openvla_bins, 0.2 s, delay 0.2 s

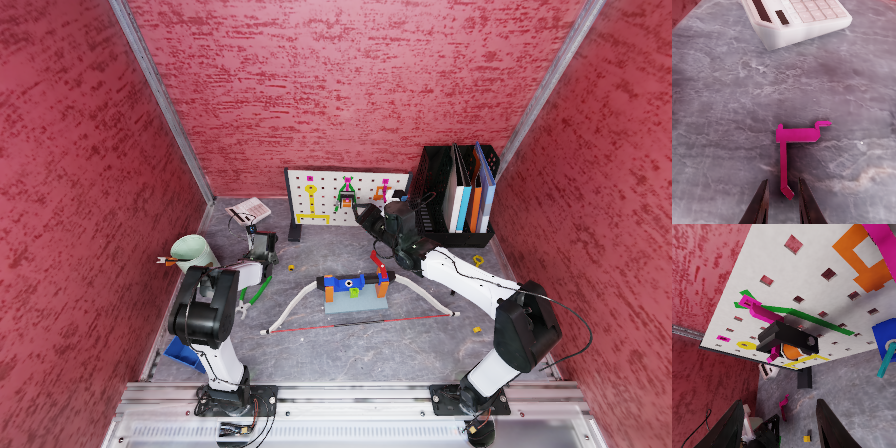R 76 -35 835, -48 -44 76, 59 48 65, 51. L -269 107 986, -31 -8 95, 91 -30 28, 23. Camera 879, 2 -63 -77

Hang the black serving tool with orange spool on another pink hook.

125 120 128 138 153 115 156 128 128 128 128 128 128 60
